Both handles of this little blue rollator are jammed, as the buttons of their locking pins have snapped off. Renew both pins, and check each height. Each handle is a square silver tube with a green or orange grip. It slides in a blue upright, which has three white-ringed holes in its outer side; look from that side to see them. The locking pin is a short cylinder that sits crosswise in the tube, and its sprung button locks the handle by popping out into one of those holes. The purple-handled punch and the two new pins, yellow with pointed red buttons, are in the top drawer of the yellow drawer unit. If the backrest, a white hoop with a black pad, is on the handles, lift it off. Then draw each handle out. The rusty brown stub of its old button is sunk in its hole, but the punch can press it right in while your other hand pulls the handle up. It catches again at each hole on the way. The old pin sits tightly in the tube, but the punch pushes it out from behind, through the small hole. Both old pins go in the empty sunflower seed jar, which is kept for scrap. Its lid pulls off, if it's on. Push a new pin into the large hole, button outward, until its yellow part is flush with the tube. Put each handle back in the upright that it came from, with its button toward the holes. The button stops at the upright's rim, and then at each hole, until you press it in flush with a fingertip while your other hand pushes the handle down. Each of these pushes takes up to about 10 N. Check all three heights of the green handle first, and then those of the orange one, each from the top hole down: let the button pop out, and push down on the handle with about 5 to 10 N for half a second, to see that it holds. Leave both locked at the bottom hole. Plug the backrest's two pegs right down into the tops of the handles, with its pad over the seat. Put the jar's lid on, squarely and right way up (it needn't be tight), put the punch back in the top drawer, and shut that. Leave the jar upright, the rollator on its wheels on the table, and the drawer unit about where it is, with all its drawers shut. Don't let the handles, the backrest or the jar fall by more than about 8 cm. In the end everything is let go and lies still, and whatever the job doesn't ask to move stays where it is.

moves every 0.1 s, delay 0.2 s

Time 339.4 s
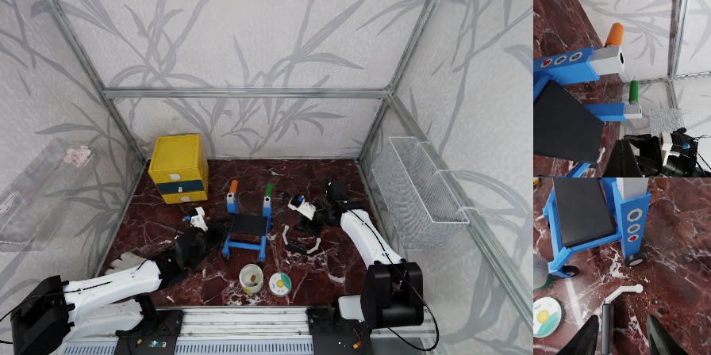C551 R529693352437574523540505591047 L472676349550521584529404507000

R508517478504494507500 L507477489505501504500
R511524472503495508500 L509475485505502504500
R507517476503496507500 L506477489505501503500
R503512479503496507500 L505479490504501502500
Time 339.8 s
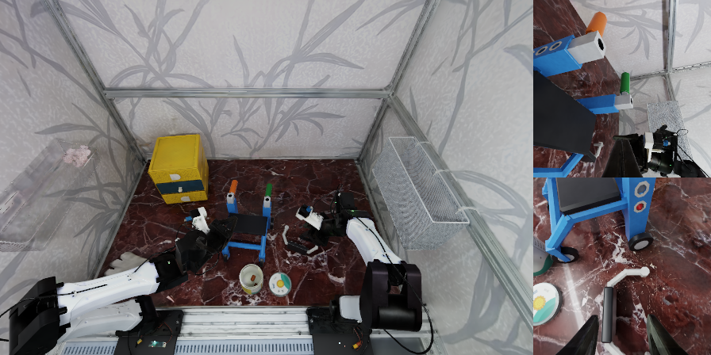C551 R535701347435572523539507592047 L475672346553519583532405502000

R501508481503497507500 L506481491504501502500
R501509479502498507500 L507479490503502501500
R500509480501499507500 L506478491503501500500
R498506482501499506500 L504480492503501500500
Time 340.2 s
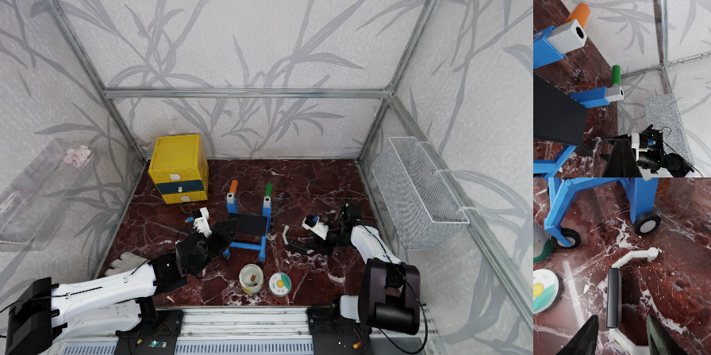C551 R539707343433570524540507591047 L478668343555518582534406498000

R497504484501499506500 L503482493
R496502485501499506500 L503484494
R496502486500499506500 L503484495502500499500
R496503485500499506500 L503483495503501499500
